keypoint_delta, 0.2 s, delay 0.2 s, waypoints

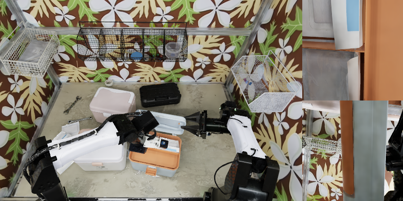R 139 632 387, -95 21 22, -20 15 -97, 40. L -28 726 338, 22 95 23, -21 27 -94, 11. Camera 876, 0 78 63, 100 0 0

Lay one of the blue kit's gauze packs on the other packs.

R500500500499501496501499504 L499500499504497511500503493
